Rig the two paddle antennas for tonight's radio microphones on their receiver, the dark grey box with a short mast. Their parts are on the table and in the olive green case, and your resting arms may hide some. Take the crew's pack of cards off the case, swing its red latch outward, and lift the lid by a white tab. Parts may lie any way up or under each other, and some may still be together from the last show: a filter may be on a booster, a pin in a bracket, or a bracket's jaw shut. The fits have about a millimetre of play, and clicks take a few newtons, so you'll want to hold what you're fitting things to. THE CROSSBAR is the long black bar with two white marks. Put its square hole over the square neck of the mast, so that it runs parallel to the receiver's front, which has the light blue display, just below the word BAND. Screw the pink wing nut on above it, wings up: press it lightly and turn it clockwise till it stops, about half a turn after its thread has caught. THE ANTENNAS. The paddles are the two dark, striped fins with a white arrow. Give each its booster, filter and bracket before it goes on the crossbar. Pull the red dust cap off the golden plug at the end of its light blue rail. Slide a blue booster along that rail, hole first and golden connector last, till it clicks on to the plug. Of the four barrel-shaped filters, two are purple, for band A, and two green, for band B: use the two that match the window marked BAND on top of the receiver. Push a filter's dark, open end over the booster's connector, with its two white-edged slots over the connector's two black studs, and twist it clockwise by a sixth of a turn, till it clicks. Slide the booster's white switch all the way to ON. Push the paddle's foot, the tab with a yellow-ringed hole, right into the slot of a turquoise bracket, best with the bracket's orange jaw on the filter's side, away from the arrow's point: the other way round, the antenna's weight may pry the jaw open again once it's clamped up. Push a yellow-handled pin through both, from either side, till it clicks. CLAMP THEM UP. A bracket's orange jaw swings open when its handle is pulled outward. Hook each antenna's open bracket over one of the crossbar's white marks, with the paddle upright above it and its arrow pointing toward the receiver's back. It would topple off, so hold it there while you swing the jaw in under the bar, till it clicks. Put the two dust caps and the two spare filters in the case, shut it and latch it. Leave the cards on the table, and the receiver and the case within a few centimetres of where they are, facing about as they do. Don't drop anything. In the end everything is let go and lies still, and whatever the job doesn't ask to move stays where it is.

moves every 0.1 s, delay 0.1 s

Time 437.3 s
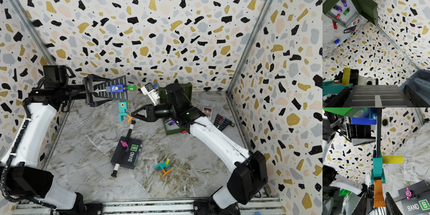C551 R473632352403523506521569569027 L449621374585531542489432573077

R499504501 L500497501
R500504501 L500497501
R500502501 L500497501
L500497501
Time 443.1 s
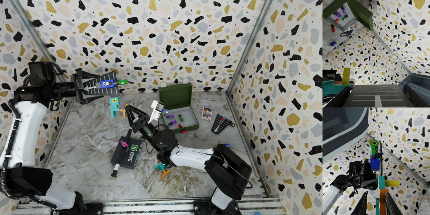C551 R469624355436451559511571570027 L440616375580533549482435573077

R494513505497499495500
R494513505497499495500
R494513504497499495500
R494512503498499496500
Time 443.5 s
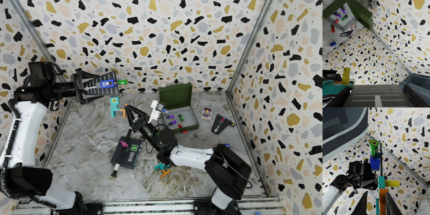C551 R469625356435452559511571569027 L440616375580533550482435573077

R494511502498499496500
R495509502499499497494
R497506501499499498494 L502499499
R497504500499499498488 L502499498
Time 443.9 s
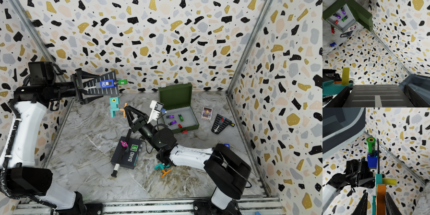C551 R468627356434455560513572568024 L439617375580533550481434573077

R498502499500499499488 L502499498
R498501499500499499490 L502499498
R499499498501499500493 L502499498
R499499498501499500494 L502500498
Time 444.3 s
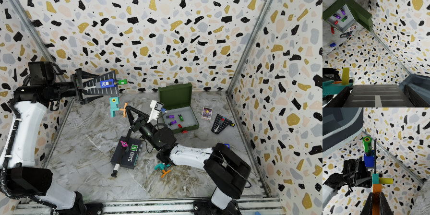C551 R468628357434456561514572568008 L439617375580533550482434573077

R499500498500499500495 L502499498
L502500498
L502500498
L502500498
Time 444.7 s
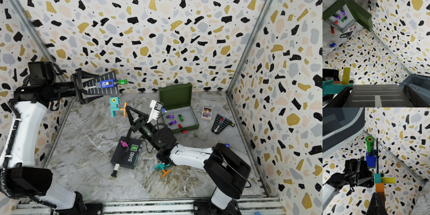C551 R468627357434455560513572568000 L439617375580533550482434573077

L502500498
R500502500500500500504 L502500498
L502500498
L502500498
L502500498
L502499498
L501499499
L501499499
R500502500
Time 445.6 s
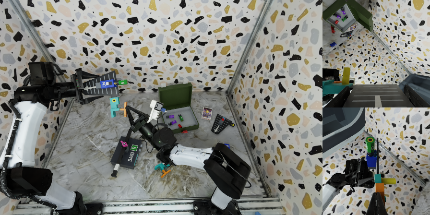C551 R468627357434455560513572568000 L439617375580533550482434573077

R500503500
R500503501
R500503501
R499503501
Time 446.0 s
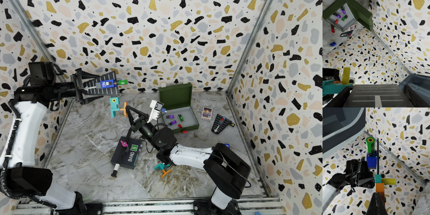C551 R468627357434454560513572569000 L440617375580533550482435573077

R499503501
R503504497
R506505495
R507506493
R506502495
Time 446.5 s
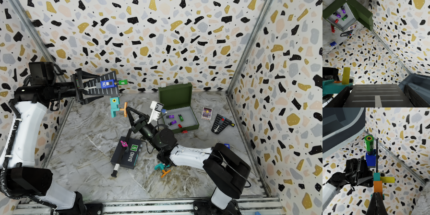C551 R468629356433455560513572568000 L440617375581533549482435574077

R508494493
R510490492502501502500
R512489490502501503500 L499501502
R516481489503502505500 L494504506500497503490
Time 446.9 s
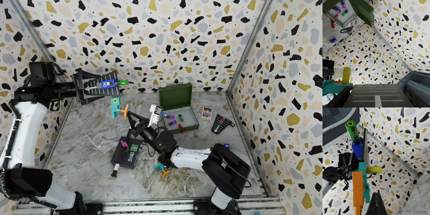C551 R467636356430462561517574565000 L442615373583531547482435574077

R517473490505502507500 L491506508500496503490
R516468492506502508500 L492506508500496503490
R515468494506503509500 L493505508500496503490
R514470495506503508500 L494505507500496503490
